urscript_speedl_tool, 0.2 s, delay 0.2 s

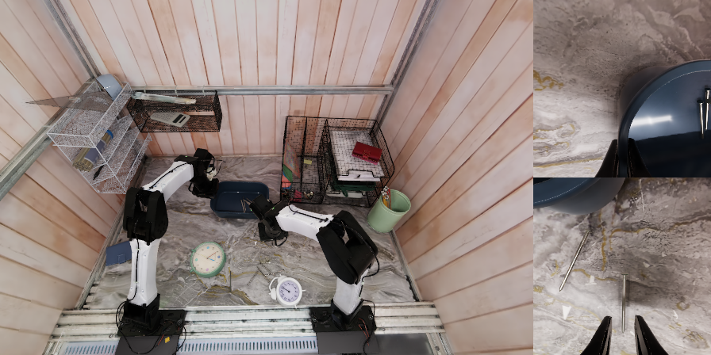R 15 847 402, -4 98 22, 98 1 17, 20. L -234 827 575, 19 98 12, 98 -18 -5, 5. Camera 882, 0 77 63, 100 1 0

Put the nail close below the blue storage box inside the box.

speedl(in_tool([-0.006, -0.003, 0.024, -0.01, 0.00, 0.01]), a=5) # right
rq_move(194) # right
speedl(in_tool([0.000, 0.000, 0.000, 0.00, 0.00, 0.00]), a=5) # left
rq_move(255) # left
